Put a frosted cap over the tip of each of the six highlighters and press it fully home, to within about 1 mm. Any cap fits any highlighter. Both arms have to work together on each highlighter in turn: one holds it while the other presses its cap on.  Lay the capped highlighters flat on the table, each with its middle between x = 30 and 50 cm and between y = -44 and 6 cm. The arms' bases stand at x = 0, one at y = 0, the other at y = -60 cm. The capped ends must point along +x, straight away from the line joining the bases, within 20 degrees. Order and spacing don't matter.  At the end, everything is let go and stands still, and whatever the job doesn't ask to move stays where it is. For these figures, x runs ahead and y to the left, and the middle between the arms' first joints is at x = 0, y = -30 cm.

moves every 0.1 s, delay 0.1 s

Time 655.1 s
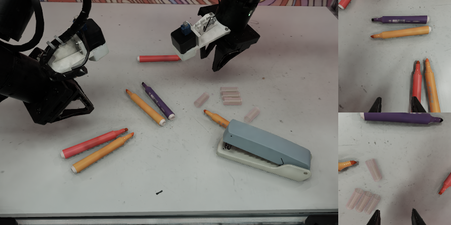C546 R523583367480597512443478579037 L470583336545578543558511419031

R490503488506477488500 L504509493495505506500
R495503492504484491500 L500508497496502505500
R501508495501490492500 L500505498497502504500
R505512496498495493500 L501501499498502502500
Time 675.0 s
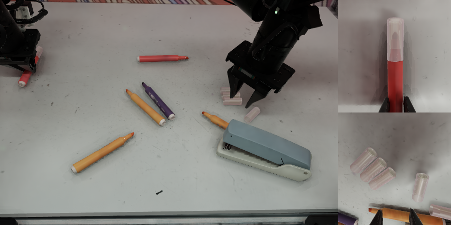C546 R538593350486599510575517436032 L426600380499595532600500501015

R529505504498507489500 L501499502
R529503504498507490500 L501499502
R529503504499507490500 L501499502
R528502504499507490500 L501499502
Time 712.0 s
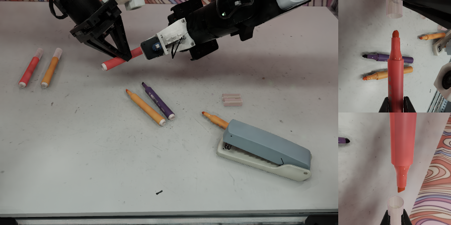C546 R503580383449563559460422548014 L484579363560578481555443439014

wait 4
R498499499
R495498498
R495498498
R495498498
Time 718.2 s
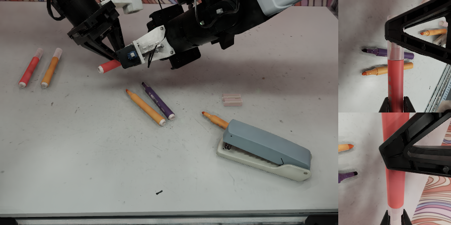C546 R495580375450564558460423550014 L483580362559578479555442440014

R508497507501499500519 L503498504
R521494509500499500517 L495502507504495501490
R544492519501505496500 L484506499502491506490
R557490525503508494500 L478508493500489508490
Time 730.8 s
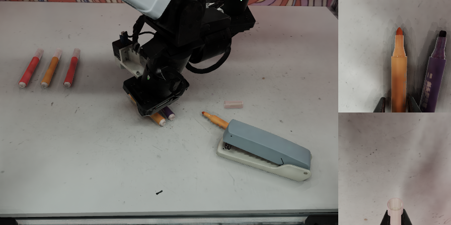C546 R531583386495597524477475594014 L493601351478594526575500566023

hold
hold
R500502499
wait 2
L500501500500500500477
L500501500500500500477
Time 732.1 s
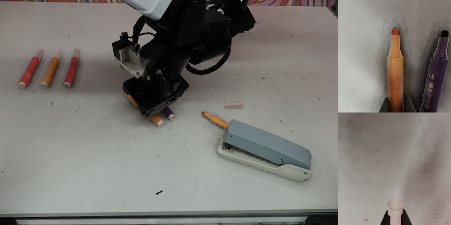C546 R531583386494597524477475594014 L492601351477594526575501566015

L499467502502507497490
L496469503503514495490
L495470506505521492490
L496475507506525491490
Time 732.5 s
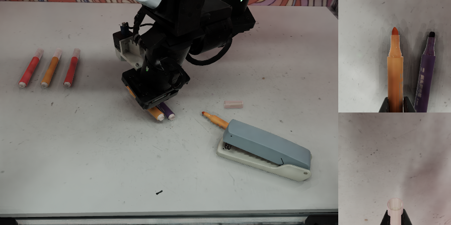C546 R531583386494597524477475594014 L492595350481594528581499558015

L499479511506527489490
L504481513506529487490
L507481513505530486490
L509480512505531485490
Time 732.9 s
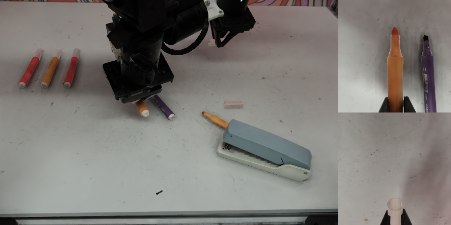C546 R531583386494597524477475594014 L488593351491594533591494541015

L511478512505531484490
L511478511505532483490
L512478511505532483490
L513477511504532482490
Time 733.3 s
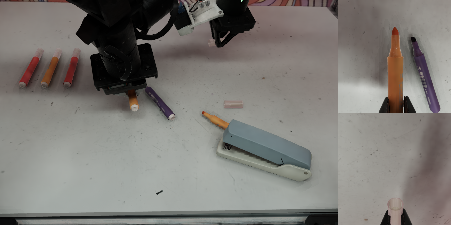C546 R531583386494597524477475594014 L486591354511594532598484515015

L513477510504533482490
R493499501506496502490 L513476509504533482490
R486497502512491503490 L512475507504534482490
R479494503518487505490 L513474507504534481490
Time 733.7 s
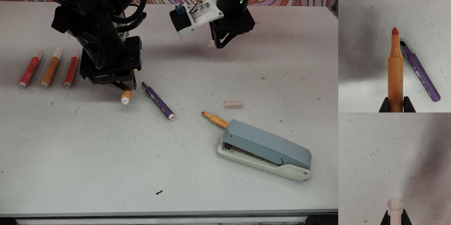C546 R531587385494597524476475594014 L485590357528593524596474492015

R473481509523485508490 L513473506503534481490
R468473515527484511490 L513472506502534481490
R467471518528483512490 L513472507501534482490
R467474517527483513490 L511476505500534483490
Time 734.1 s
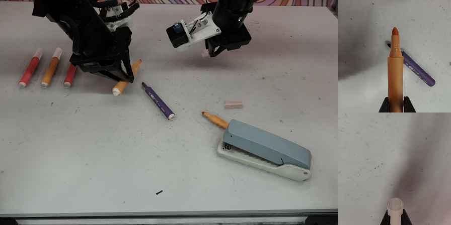C546 R526587384484591538464459584014 L484586360544589512587462469015

R466474517527483514490 L509479501498534483490
R465473517527483516490 L508479498497534484490
R463469517527483517490 L507478497496533484490
R460467514526483517490 L503478499497528485490
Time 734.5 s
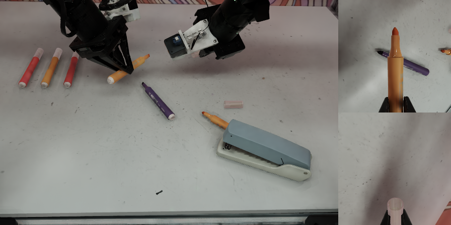C546 R521588384471583548458444572014 L484585362551586496574454451015

R458464511525484517490 L498479499497522486490
R466465509520488514490 L498482496498515488490
R470466505516493511490 L502483494499510489490
R474467503513496508490 L506485493500506490490
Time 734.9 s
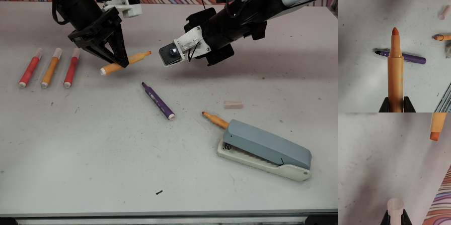C546 R512587385455571554456430556014 L481583364554582483561447441014

R476471499510498507490 L508485497501504491490
R481474499508499506490 L509485499502503491490
R486476501507501505490 L509486500502503491490
R488476502507502505490 L508487501502502492490
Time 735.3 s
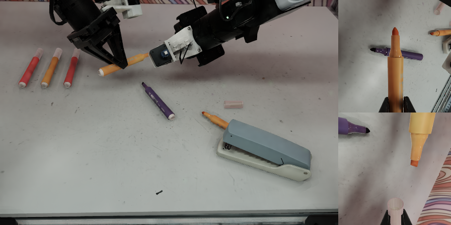C546 R507586382452569554455428552014 L482582362556580480558445440015

R488476501507503505490 L506488501502501494490
R488476501507503506490 L504491502502500496490
R489477502507503506490 L502493502
R492477504506503506490 L500494502
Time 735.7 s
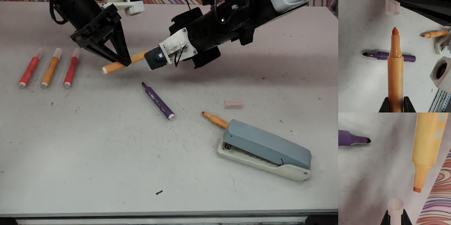C546 R505586380452569554454427552014 L484581362560577480554442439015

R494477506506503506490 L499495502
R494476507506503506490 L499495501
R494476507506503505490 L500496501
R494476507506502505490 L500498500
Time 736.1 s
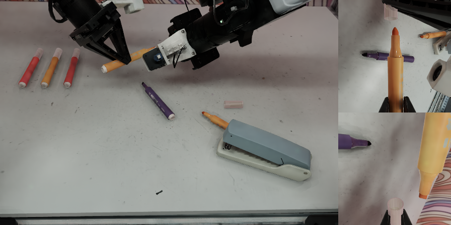C546 R505586380452569554455427552014 L483579362560577481554442439015

R494476507506502505490
R494478506506502505490
R495484505505501504490
R497491504503501503490
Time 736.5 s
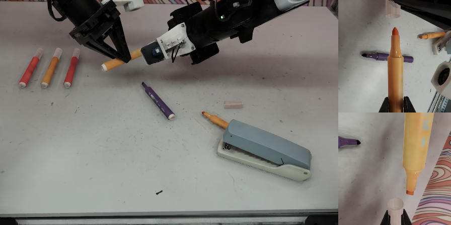C546 R504581381451565557458424550014 L483579362561577481554443438015

R499497503
hold
hold
hold
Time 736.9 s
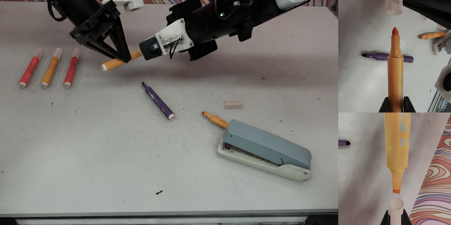C546 R503580382450563559460422548014 L483579362561577481554442439015

hold
R498501498
R495500496500498500490
R493501494
R491501493500497500490
R491501493500497500490
R491501493499497499490
R490501490499499500490
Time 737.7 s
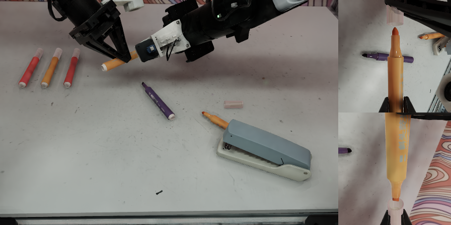C546 R501580380448563558459422547014 L483579362561577481554443439015

R487501488498500501490
R485501486
R485502486
R489502489
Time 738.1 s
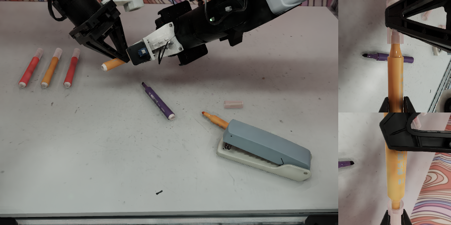C546 R497579377448563558460422548014 L483579363561577481555443439015

R488502489498497500490
R489502490498497501490
R488502489498496501490
R487502488498496501490
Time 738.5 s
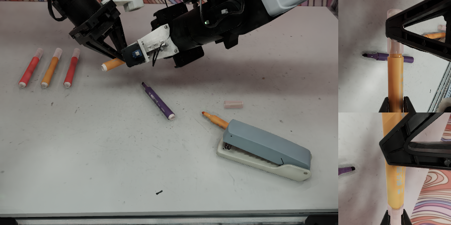C546 R496580376449563559460422549014 L483579362560577481555443439015

R485502487498495501490
R483501486498494502490
R481501486498494502490
R482501486498494502490 L500500502
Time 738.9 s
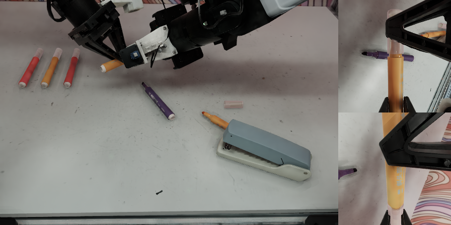C546 R496580375450563559461423550014 L483580362560578480554442439015

R482501487498493502490 L501500503
R483500488498493502490 L501500503
R483500488498493502490 L501500503
R483500488498493502490 L501500503
R483500488498493502490 L501500503
R483500488499493502490 L501500503
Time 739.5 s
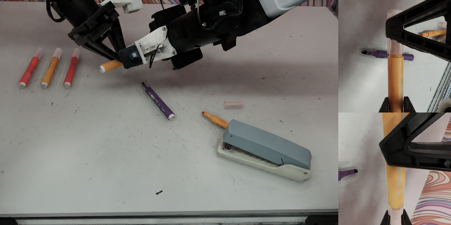C546 R495580375450564559461423550014 L483580361560578480554442439015

R484500489499493502490 L501499504
R485499491499494502490 L502499505
R488499493499494502490 L503499506
R489499493500494501490 L503499507
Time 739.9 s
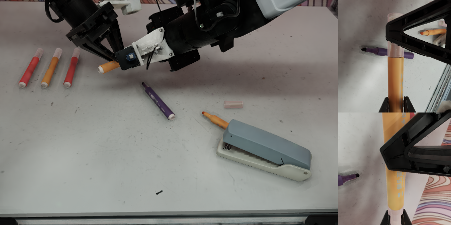C546 R494580374449564558461423550014 L482580361559578479555442440015

R490499493500494501490 L503499506
R490498493500494501490 L503499506
R490498493500494502490 L503499506
R490498493500494502490 L503499506
R490498493500494501490 L503499507
R490498493500495502490 L504499507
R490498493500495502490 L504499507
R491498494500495502490 L504499507
R491498494500495501490 L504499507
R491498494500495501490 L504499507
R491498494500495502490 L504499507503500499490
R491498494500495502490 L504499507503500499490
R491498494500495502490 L504499508503500499490
R491498494500495502490 L504499508503500498490
R491498494500495502490 L504498508503500498490
R491498494500495502490 L504498508503500498490
R491498494500495502490 L504499508503500498490
R491498495500495502490 L505498508503500498490
R492498495500495502490 L505498508503500498490
R492498495500495502490 L505498508503500498490
R492498495500495502490 L505498509503500498490
R492498495500495502490 L505499509503500498490
R492498495500496501490 L505498509504500498490
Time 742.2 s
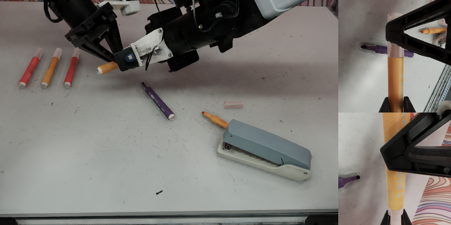C546 R494580374449564558460423550014 L482580360559578478556441441014

R493498496500496501490 L505499509504500498490
R493498496500496502490 L505498509504500498490
R493498496500496501490 L505499509504500498490
R493498496500496501490 L505498509504500498490
R493498496500496501490 L505498509504500498490
R493498496500496501490 L505498510504500498490
R499498500501497501490 L505498510504500498490
R505497505502499500490 L505498510504500498490
R507497507502500499490 L506498510504500498490
R510497509 L506498510504500498490
R511497510502500499519 L506498510504500498490
R512497510502501499519 L505498509504500498490
R525493512501501499516 L499502512506496501490
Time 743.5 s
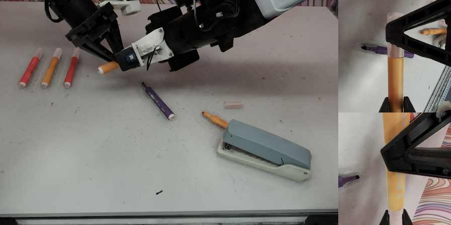C546 R492580373446563555459423549023 L482580362560578481556443440014

R548491522501508496500 L491507504504491505490
R560492526501511494500 L485511499502489507490
R567500519497517490500 L479512499503485510490
R568513507491520485500 L476511503505482512490
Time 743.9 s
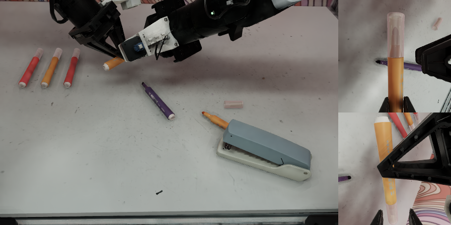C546 R494574374439559553461420545031 L482581367560580492561448440014

R569526497484524482500 L474513505505479514490
R572532493480528480500 L472515507505477516490
R573532493478531479500 L471516509505476517490
R573527494478533480500 L470517509504476518490
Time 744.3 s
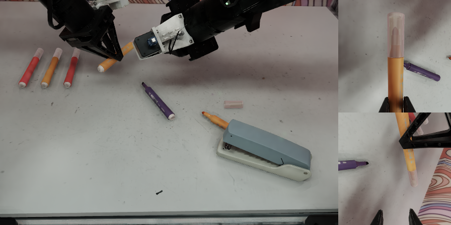C546 R503577370450572548458432560031 L476585372550586512579461452014

R573523494479533481505 L470517508504476518490
R574522492479533481505 L470517507503476519490
R576523490478533481500 L468517506502475519490
R576521489478533482500 L467516507502475520490
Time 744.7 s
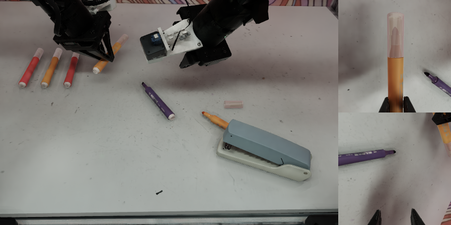C546 R511581366464585539464449578035 L471588377533591527592475470014

R575521487478532483500 L466517506501475520490
R575523484476532483500 L465520504499475521490
R572524482476530484500 L468526501497478519490
R568523481476528485500 L471529499495482517490
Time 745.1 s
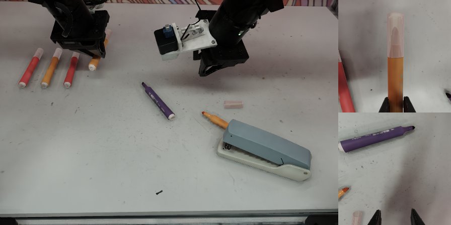C546 R520583363474592530477464591035 L466590381516592535599487489014

R560522483480524486500 L477524498496488514490
R553525485483518485500 L482518497497493511490
R546526488486514484500 L486515495497496508490
R543526490488512484500 L488515493497498507490
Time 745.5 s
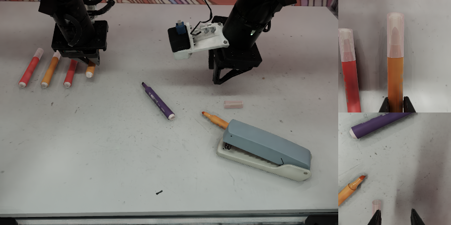C546 R526586359479596518489480597035 L462595383505593536600495501014

R542525492490511484500 L489517491496499507490
R542522493491510485500 L488518489495499507490
R542521494492510485500 L488521487494499507490
R542521494491510484500 L487522485493500508490
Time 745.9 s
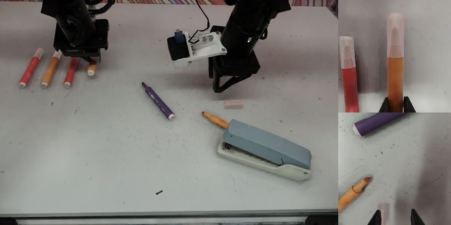C546 R527590358481597514489484598035 L462595384505592538600494502014

R542521494491510484500 L487523484493500508490
R542518494492510485500 L486521483493500508490
R542514495494509485500 L486520482493500508490
R542511495495509486500 L486518482493500508490
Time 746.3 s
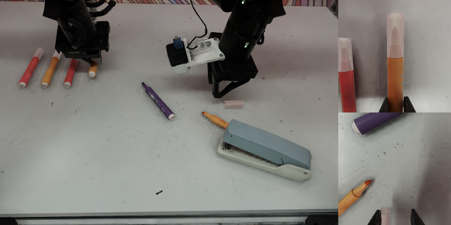C546 R527592358483598511489487599035 L462597385505592539600494502014

R542511495495509486500 L486518482492500508490
R542511495495509486500 L487517482492500508490
R542511495495509486500 L487517482492500508490
R538511494495508486500 L487516483492500507490
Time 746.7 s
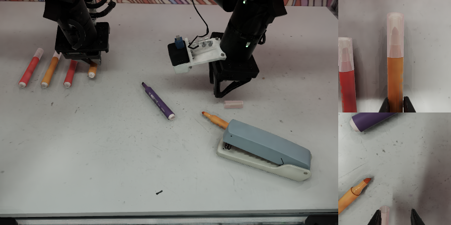C546 R529593359484598510492488599035 L462598384503593538600496502014

R530510492495506487500 L490512485494500505490
R521509491496503490500 L494506491496500503490
R514507494498502493500 L497502496
R509504497499501496500
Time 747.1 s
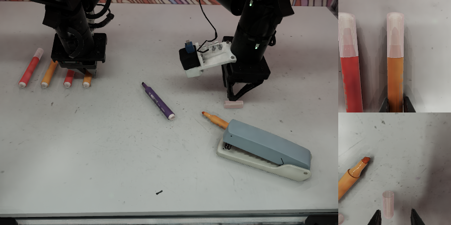C546 R536595357494600507496493600035 L459601380499594533600500503014

R503501500
hold
R498499502
R498499502
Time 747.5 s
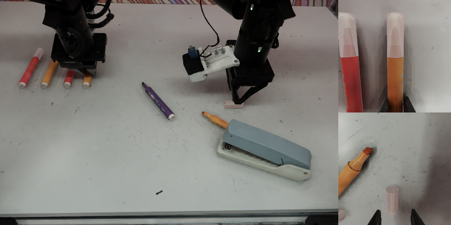C546 R537595356496600507496493600035 L459601380499594533600500503014

R498499502
R498499502
R498499502
R498499502
R498499502
R498499502
R498499501
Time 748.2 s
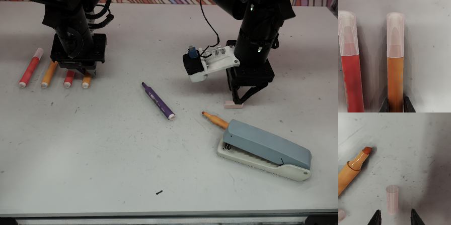C546 R538595356496600506496494600035 L459601380499595532600501502014

R497501501499500500500
R497503501498500499500
R498510499496500498500
R500515496494500497500
R501514494494500497500
R501511495495500497500
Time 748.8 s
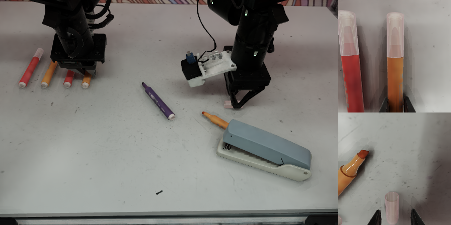C546 R538600356500600501496499600035 L459601380499595532600501502014

R499504498
hold
R499499498499500500483
R499499498499500500483
